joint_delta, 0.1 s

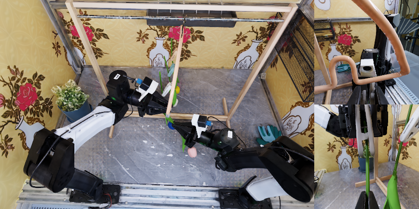R joints 39 87 15 83 -31 8, 222 -16 216, 34 93 16, 94 -35 -2, 4. L joints -24 85 55 33 84 -2, 231 18 322, -32 -95 0, -95 32 -3, 19. Camera -110 37 836, 57 3 -82, 4 -100 -1

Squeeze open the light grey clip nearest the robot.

R493503492527498494496 L490499496488500505497
